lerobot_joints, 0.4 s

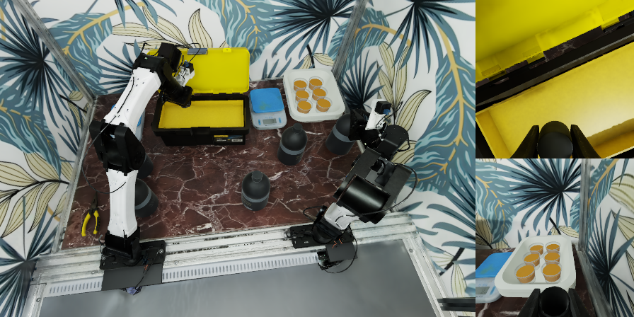R joints -47 78 25 51 -47 3, 334 -470 204, 100 3 -6, 3 -100 -7, 25. L joints -21 130 134 -72 3 8, 485 115 173, 32 -18 -93, -49 -87 0, 29. Camera -181 -28 852, 51 -4 -86, -10 -99 -2
{"right_j1.pos": -46.6, "right_j2.pos": 78.2, "right_j3.pos": 24.6, "right_j4.pos": 51.3, "right_j5.pos": -47.5, "right_j6.pos": 2.8, "right_grip.pos": 28, "left_j1.pos": -21.0, "left_j2.pos": 129.8, "left_j3.pos": 134.5, "left_j4.pos": -72.4, "left_j5.pos": 3.1, "left_j6.pos": 8.1, "left_grip.pos": 33}

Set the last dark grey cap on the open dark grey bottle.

{"right_j1.pos": -46.6, "right_j2.pos": 76.5, "right_j3.pos": 25.7, "right_j4.pos": 53.9, "right_j5.pos": -47.4, "right_j6.pos": 2.5, "right_grip.pos": 5, "left_j1.pos": -20.9, "left_j2.pos": 130.0, "left_j3.pos": 133.4, "left_j4.pos": -71.4, "left_j5.pos": 3.2, "left_j6.pos": 8.1, "left_grip.pos": 16}
